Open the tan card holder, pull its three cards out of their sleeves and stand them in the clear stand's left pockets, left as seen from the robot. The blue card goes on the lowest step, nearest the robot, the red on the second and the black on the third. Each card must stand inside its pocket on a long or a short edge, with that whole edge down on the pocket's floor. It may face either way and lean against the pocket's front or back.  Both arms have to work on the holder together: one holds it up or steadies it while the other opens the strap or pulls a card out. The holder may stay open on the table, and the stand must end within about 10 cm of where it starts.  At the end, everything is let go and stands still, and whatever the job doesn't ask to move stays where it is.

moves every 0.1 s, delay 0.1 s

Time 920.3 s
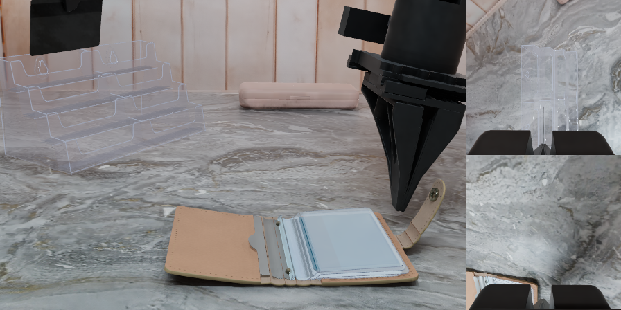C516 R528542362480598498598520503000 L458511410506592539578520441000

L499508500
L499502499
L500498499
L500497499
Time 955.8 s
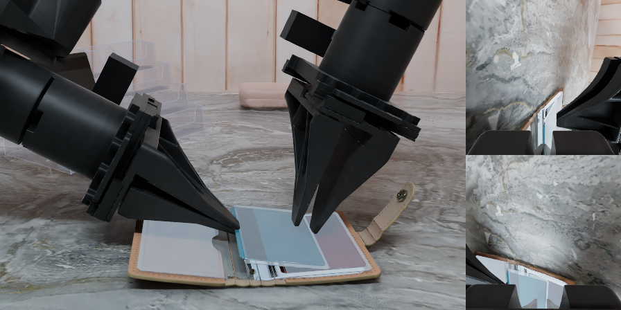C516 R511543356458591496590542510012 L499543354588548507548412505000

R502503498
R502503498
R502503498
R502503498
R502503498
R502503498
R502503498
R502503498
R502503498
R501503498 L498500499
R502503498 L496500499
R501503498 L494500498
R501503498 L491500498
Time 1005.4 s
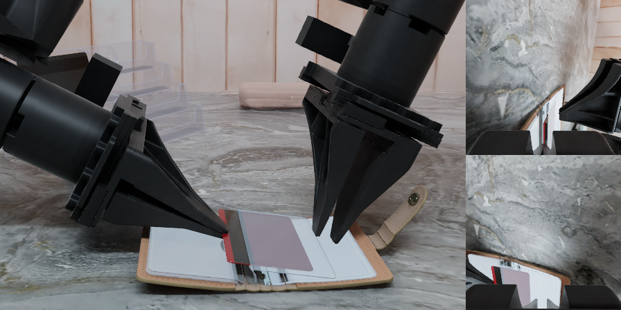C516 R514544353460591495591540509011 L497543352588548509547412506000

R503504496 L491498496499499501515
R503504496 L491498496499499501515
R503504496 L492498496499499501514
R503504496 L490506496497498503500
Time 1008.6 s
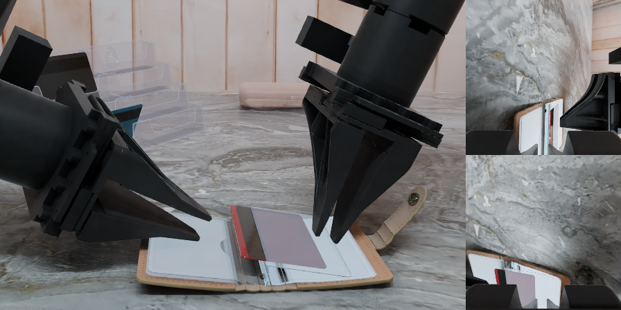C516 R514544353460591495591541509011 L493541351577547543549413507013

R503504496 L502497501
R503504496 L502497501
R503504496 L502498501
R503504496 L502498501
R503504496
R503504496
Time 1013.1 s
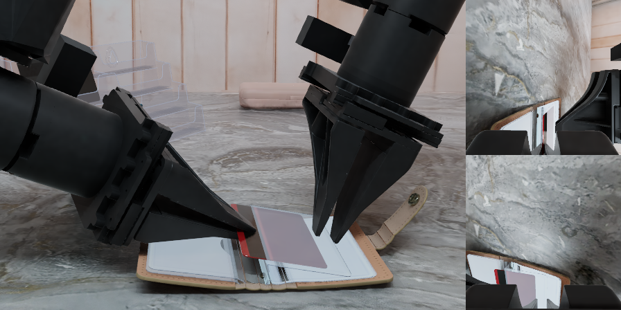C516 R514544353460591495591541509011 L501542351578546543548413507002

R503504496 L484497498
R503504496 L482496497500501501498
R503504496 L481495497
R503504496 L479495496
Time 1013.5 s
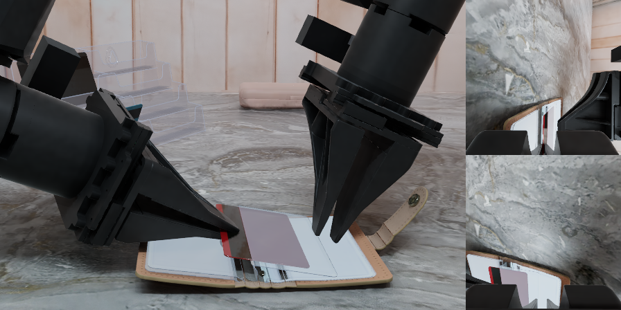C516 R514544353459591495591541509011 L498542351578546543548412507002

R504504496 L478496495
R504504496 L478496494499501502499
R504505496 L479495494498502503499
R504504496 L479495493498502503500
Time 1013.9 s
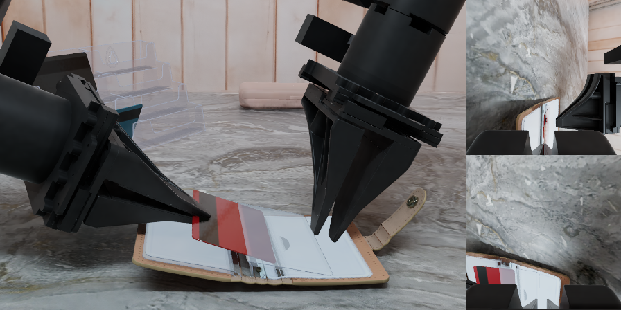C516 R513544353459591495591542509011 L493539351578545544547412506001

R503503497 L479496490497502504500
R503503497 L478499487496503505500
R503503497 L478502487495503506500
R503503497 L478504488495502506500
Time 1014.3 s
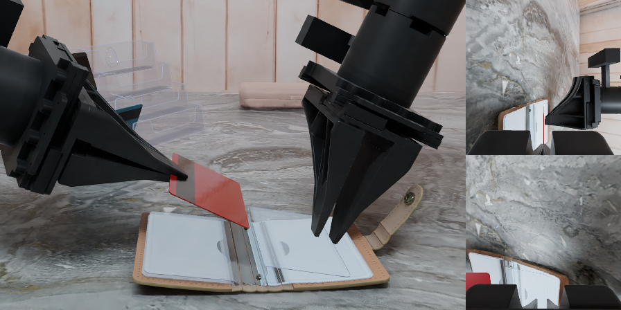C516 R514544353459591495591541509011 L490532352579542545545411504000

R503503497 L481504489495502505500
R503503497 L483503490496501504500
R503503497 L487506491496502504500
R503503497 L489510491496502504500
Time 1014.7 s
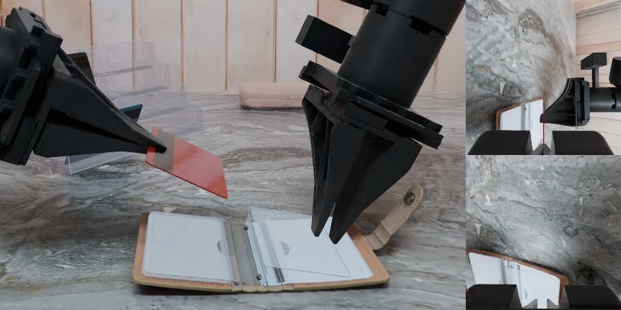C516 R514544353459591495591541509011 L487528352579541546544410504000

R503503497 L491514490496502505500
R503503497 L491514490496502505500
R503503497 L492514491496502504500
R503503497 L492513491496502504500
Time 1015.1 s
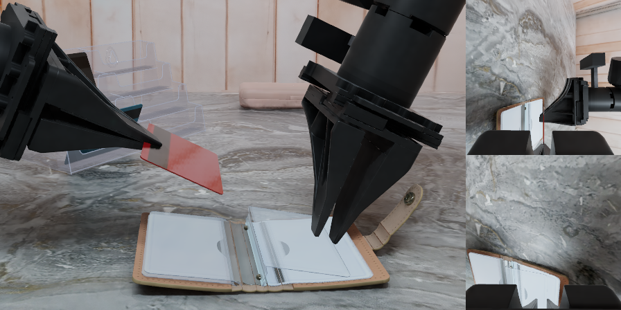C516 R514544353459591495591541509011 L486528352579542545545411504000

R503503497 L493511493497501503500
R503503497 L495507495498501502500
R503503497 L498502498
R503503497
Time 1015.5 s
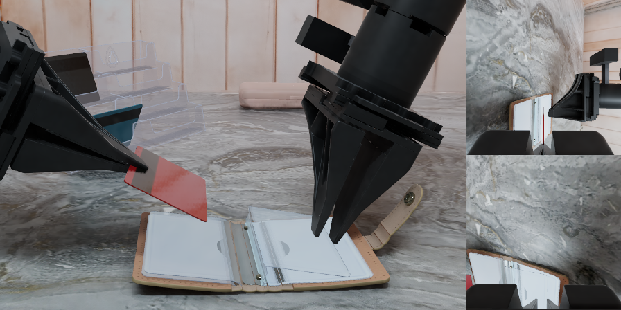C516 R514544353459591495591541509011 L484531350578546543548412507000

R503503497
R503503497 L501498501
R503503497 L501498501
R503503497 L501498501
R503503497 L501498501
R503503497
R503503497
R503503497
R503503497
R503503497
R503503497
R503503497
R503503497
R503503497
R504501495 L498500500499501502500
R505498493497499497500 L496501500497502504500
R506493492497499497500 L492498504498504509500
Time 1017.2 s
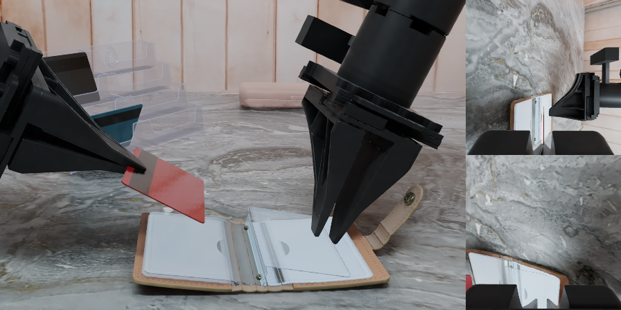C516 R514544353459591495591541509011 L484531350578546542548413507000

R507487491496499497500 L490496509499507512500
R510478491496499497500 L488495514501510517500
R511470493497499497500 L486499515502513522500
R512467501500498499500 L484504515502514526500
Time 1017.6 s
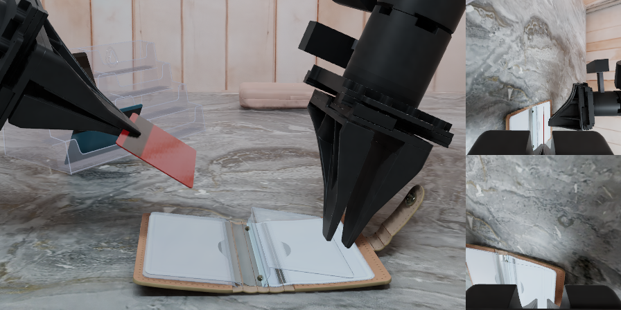C516 R516543350462592490592538508011 L482525356575551541555417502000

R512467507503498501500 L483509514501515528500
R521466510503498500500 L481514513500515529500
R529464508502498499500 L479515513500515530500
R523469507 L481516506499511523500
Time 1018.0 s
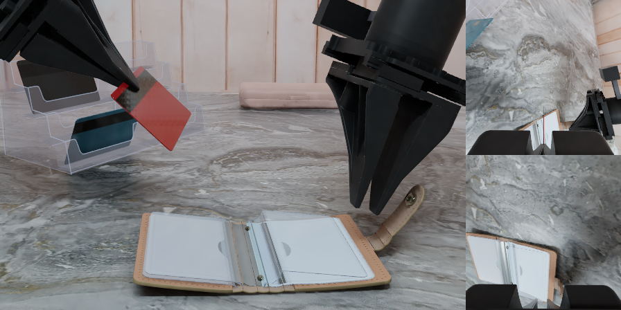C516 R521537350464593488593537509011 L481521365568563537571430487000

R524467508502497500505 L481515508500510523500
R527465508502497500505 L480514510500509524500
R524467509 L483512511500507521500
R526466511503499500500 L484507516502508521500
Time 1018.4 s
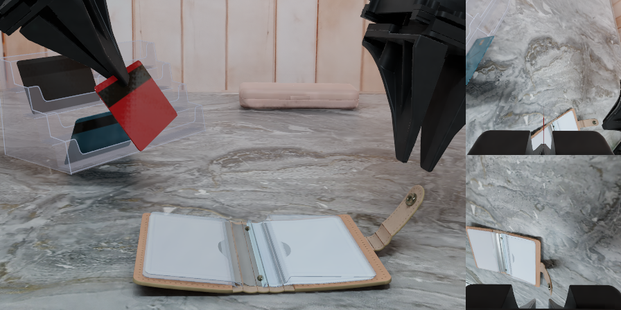C516 R529530353466593488593535510016 L478520370560573533580445477000

R527464509503498500500 L482507517502508523500
R523467508 L484509515501507521500
R525467511503500500500 L482507517502508522500
R526467511503500499500 L480507517502510525500
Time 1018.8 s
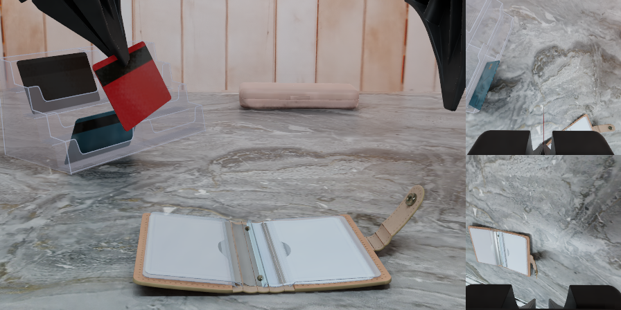C516 R537522356466594489593535511016 L477518377550580534586460468000

R524470515504501499500 L481505522502511527500
R519475517505502500500 L481503525503512529500
R510484510 L479503523503512530500
R505490504 L478504521503513531500
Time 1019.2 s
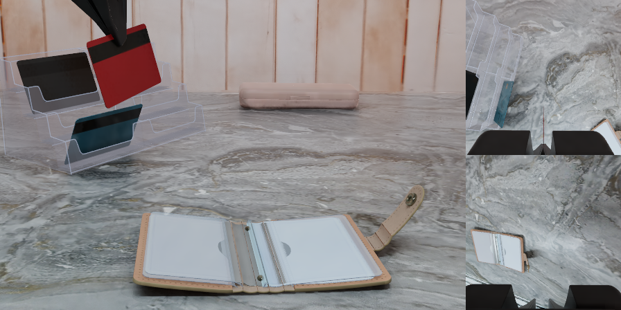C516 R543515361467594494594533510016 L474515387537586535588480457000

R502492502 L479505521503513530500
R501492503 L481504522503513530500
R501492503 L482506524503512525500
R501492504 L483508525503510521500
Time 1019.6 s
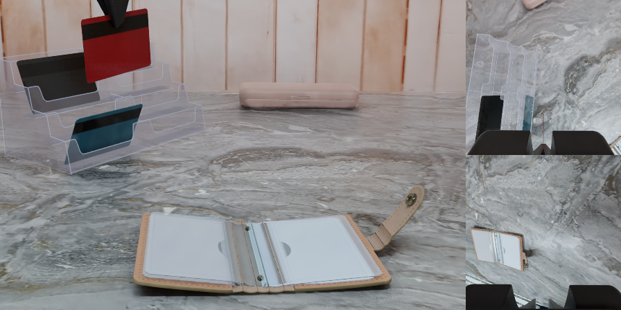C516 R544515361467594493594533511016 L472512396521590539584503446000

R501493504 L480513521501507515500
R500495503 L480516518500505511500
R499497501 L480517515499503507500
R499498500 L482517513499501505500
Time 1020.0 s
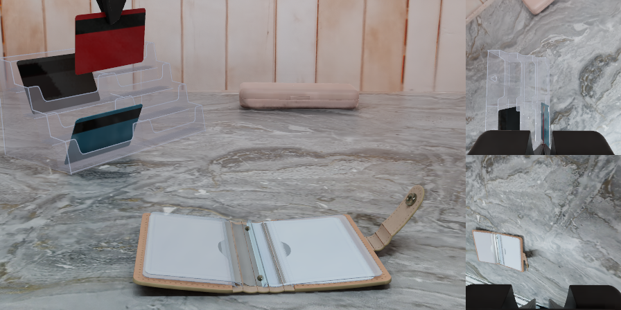C516 R545514362467594494594533510016 L469513403515590541579514441000

L486518510498500504500
L490520508498500504500
L491521506497500504500
L492522505497500503500
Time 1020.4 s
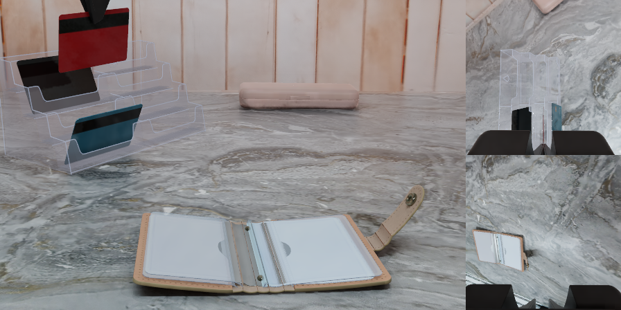C516 R545513362467594494594533510016 L465513406513590543579516441000

L491523503496500504500
L490523502496499504500
L493520501496500503500
L494519501496500503500
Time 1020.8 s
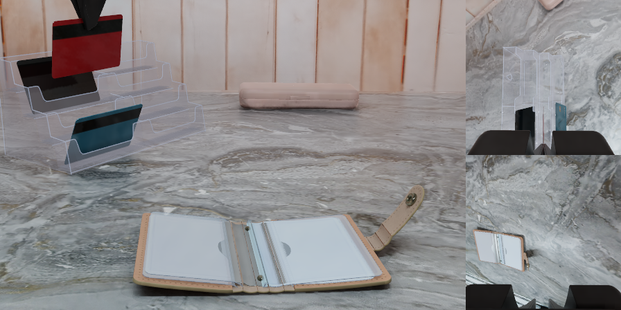C516 R544513362467594494594534510016 L463514407512590542579516441000

L496517501497500503500
L497517501497500502500
L498517500497500502500
L497517500497500502500
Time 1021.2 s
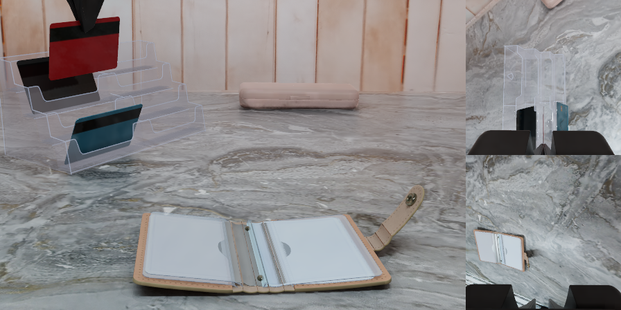C516 R544513362467594494594534510016 L463515407512590542580517442000

L498515500497500502500
L498510500498500502500
L499504500
hold
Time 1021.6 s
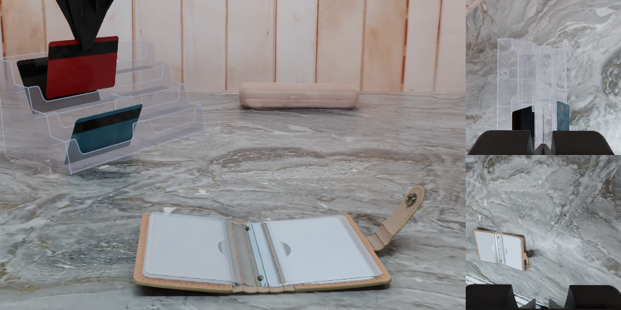C516 R544513362467594494594534510016 L462519407510591539579516441000

L500498500
L500497500
L500497500
L500497500
L500497500
L500497500
L500497500
L500497500
L500498500
L500498500
L500498500
L500498500
L500498500
L500498500
L500498500
L500498500
L502498500500501498500
L503499500499501496500
L503501499498502493500
L502502499497502490500
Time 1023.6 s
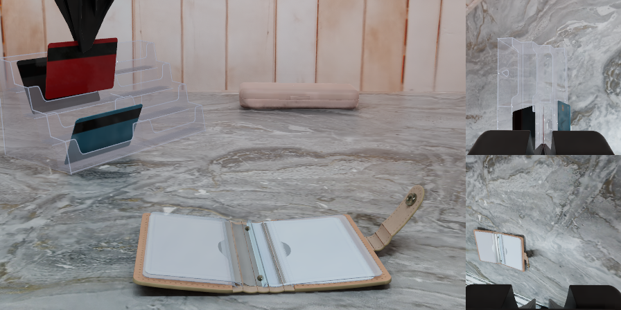C516 R544513362467594494594534510016 L462520407510592539579516441000

L501505499495502487500
L500507499493502485500
L502509501492502484500
L503511501492502484500
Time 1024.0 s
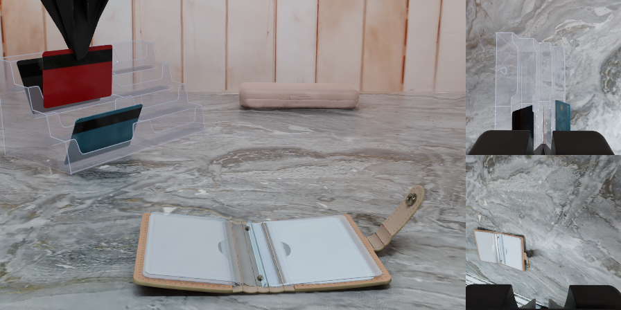C516 R544513362467594494594534510016 L460522407518592534581506441000

L505514500493502486500
L505517499493502489500
L505519498493502491500
L506516499495502493500
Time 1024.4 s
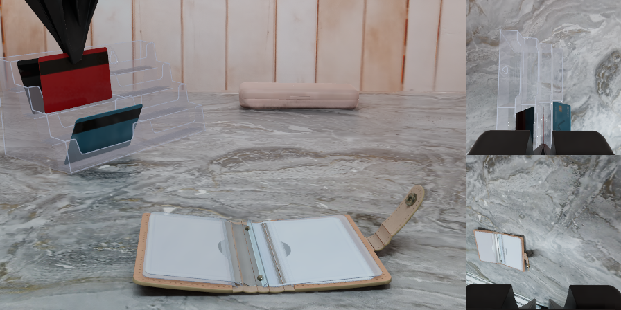C516 R544513362467594494594534510016 L459523408528591530581494441000

L504519499495502495500
L502522498495501497500
L501522498495501497500
L500522498494500498500
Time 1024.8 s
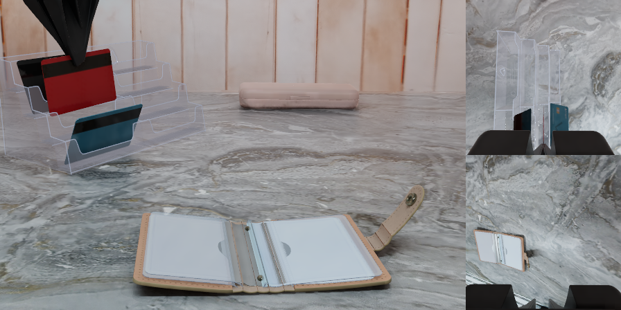C516 R544513362467594495594534510016 L460524408532590529580490441000

L500521498494500498500
L501519498495500499500
L501516498496501499500
L502515498496501499500
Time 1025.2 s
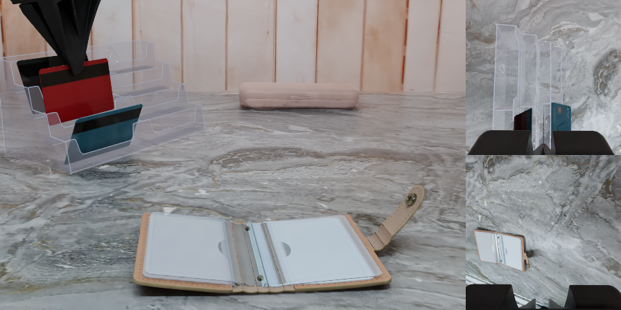C516 R544513362467594495594534510016 L459525408532591527580489442000

L502515498496501498500
L502515498496501498500
L502515498496501499500
L501514498497500499500
L500509498
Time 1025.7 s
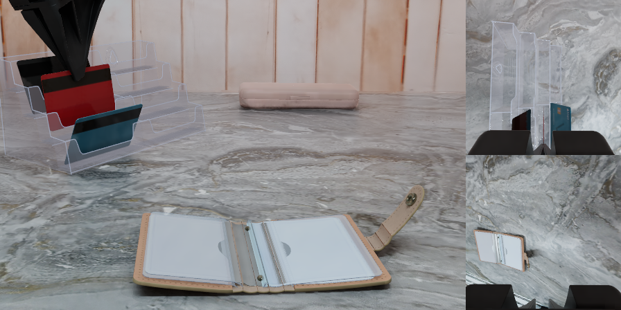C516 R544513362467594495594534510016 L460528408533591526580488441000

L500503499
hold
hold
hold
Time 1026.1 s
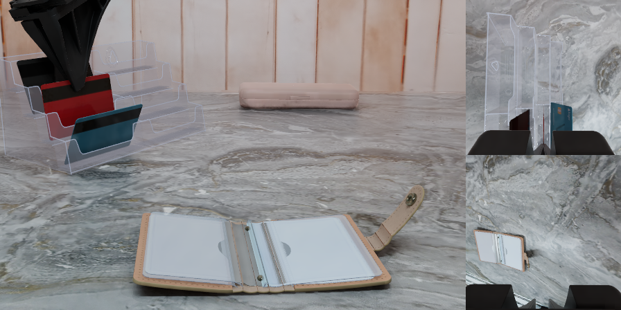C516 R544513362467594495594534510016 L460529407533591524580486442000

L500499500500500500514
L500499500500500500513
L500499500500500500513
hold
hold
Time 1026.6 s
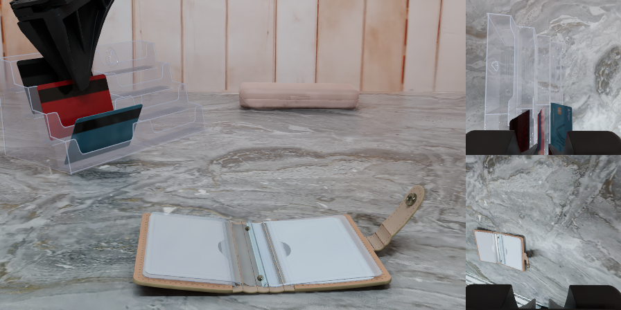C516 R544513362467594495594534510016 L460529407533591524580486442012

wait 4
L499494498499500501500
L497488497
L496485498
L495484501500499502500
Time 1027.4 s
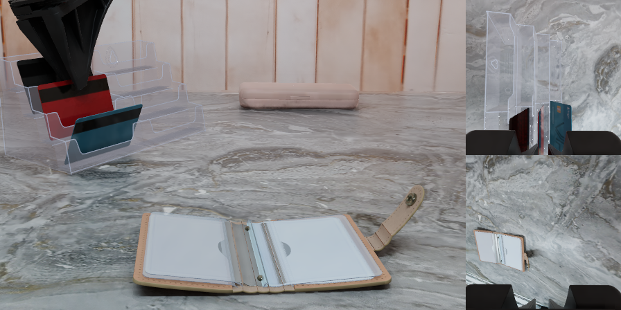C516 R544513362467594495594534510016 L460529407533591523580486442012

L495482502503498506500
L495480501506497510500
L501479496509497515500
L508475490512497518500
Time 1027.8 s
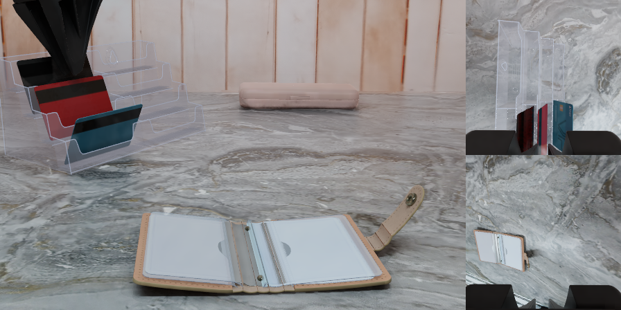C516 R544513362467594495594534510016 L458526408529592526581491442012

L516468481512498516500
L518460474511498512500
L507465481508497508500
L504466477505496505500
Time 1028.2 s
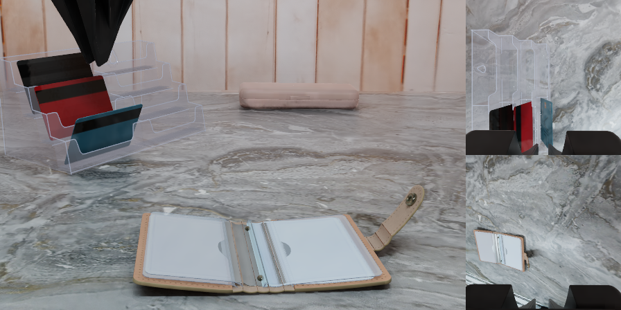C516 R544513362467594495594534510016 L467521401518593532579506439012

L504466472502495504500
L511463466502495502500
L518459463503497501500
L516461470504497500500
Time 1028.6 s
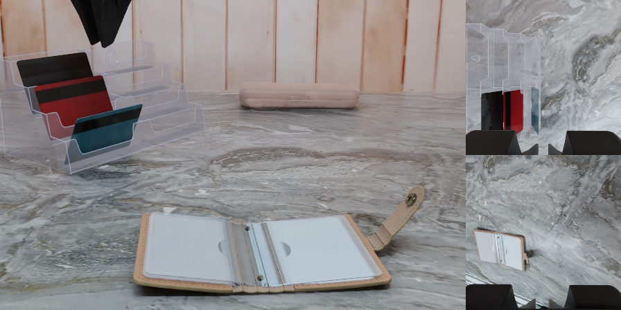C516 R544513362467594495594534510016 L470516393513594532580509441012

L512465476505496500500
L508471480504496500500
L506474482504496500500
L505475485504497500500
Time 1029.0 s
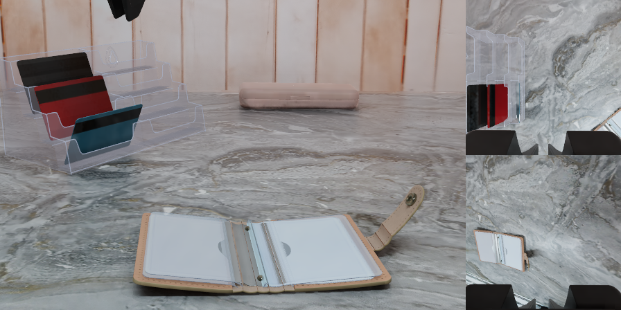C516 R544513362467594495594534510016 L476510385513593533580509441012

L506475487505498499500
L502477492505498499500
L501477494505499499500
L501477496505499499500
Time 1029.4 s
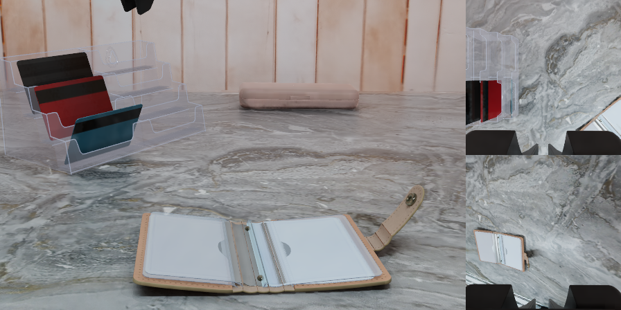C516 R544513362467594495594534510016 L479508382513594533580510441012

L503477495505500498500
L505478494505500498500
L504480494505500498500
L503480495505500498500
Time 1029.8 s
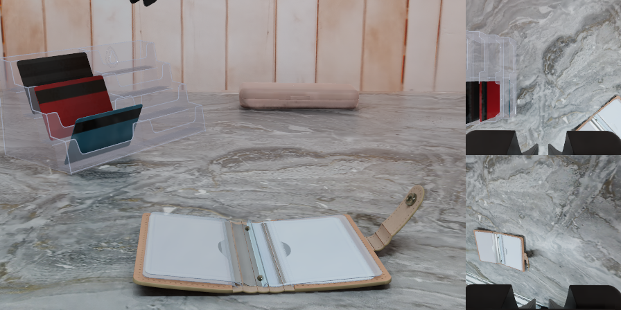C516 R544513362467594495594534510016 L481507380514593534580510440012

L500480498505500499500
L499480499505499499500
L498481500505499499500
L498483499504499499500
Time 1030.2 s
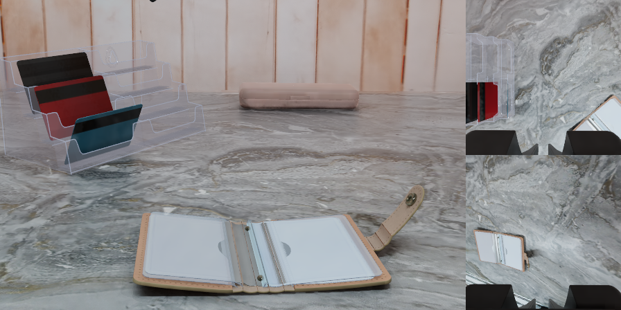C516 R544513362467594495594534510016 L482506380515593534579510440012

L497485499504499499500
L497484499504499499500
L498485499504499499500
L499488499503499499500
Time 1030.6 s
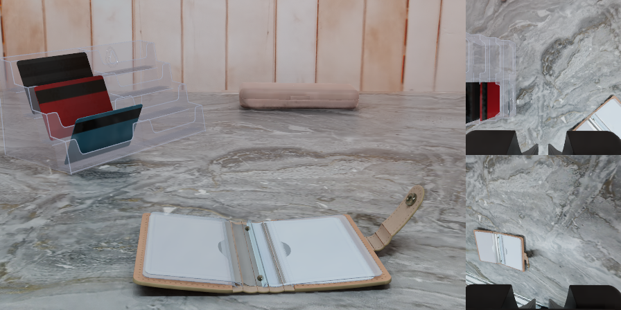C516 R544513362467594495594534510016 L482504380514592535580510440012

L499493500
hold
L499503500
L499503500
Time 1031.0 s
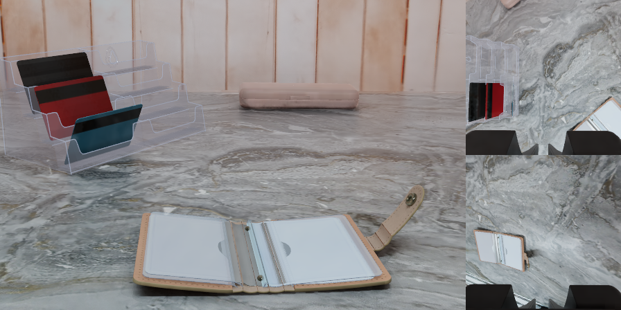C516 R544513362467594495594534510016 L481501379515591538580511441012

L500503500
L500503500
L500503500
L500503500
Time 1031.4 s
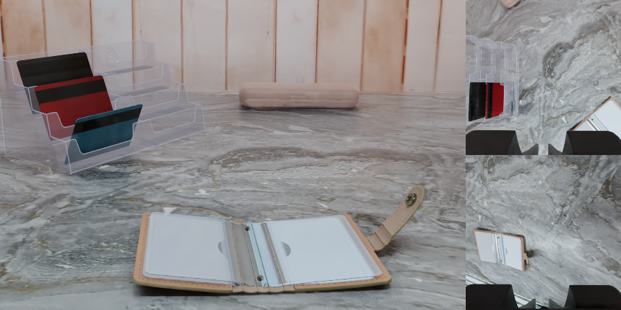C516 R544513362467594495594534510016 L481501379515591538580511441012

L500503500
L500503500
L500503500
L500503500
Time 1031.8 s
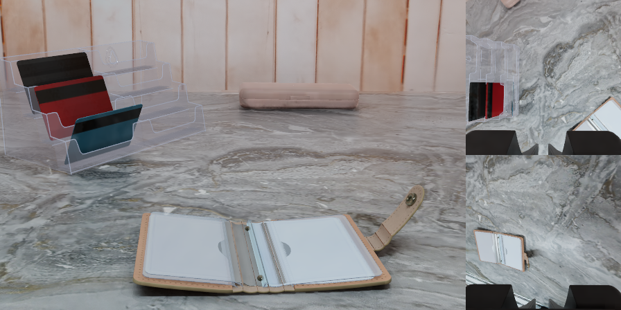C516 R544513362467594495594534510016 L481501379515591538580511441012

L500503500
L500503500
L500503500
L501503500
